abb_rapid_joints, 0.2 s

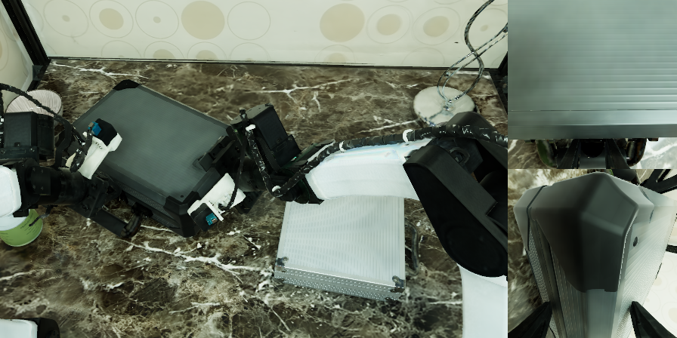R joints 48 113 68 5 -11 -100, 336 94 80, 37 67 -65, 32 56 76, 78. L joints 4 75 36 -18 22 31, 308 278 77, 53 -31 -79, -51 -86 0, 25. Camera -130 0 719, 61 3 -79, 4 -100 0
T_ROB_R: MoveAbsJ [47.6,113.3,67.7,4.7,-10.5,-99.5], vmax, fine, tool0;
T_ROB_R: g_MoveTo 78.2;
T_ROB_L: MoveAbsJ [4.3,75.4,35.5,-18.4,22.0,30.6], vmax, fine, tool0;
T_ROB_L: g_MoveTo 24.9;

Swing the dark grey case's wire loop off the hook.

T_ROB_R: MoveAbsJ [47.6,113.2,67.3,2.8,-9.7,-99.6], vmax, fine, tool0;
T_ROB_R: g_MoveTo 75.5;
T_ROB_L: MoveAbsJ [6.7,72.9,32.9,-21.8,21.3,32.7], vmax, fine, tool0;
T_ROB_L: g_MoveTo 22.6;
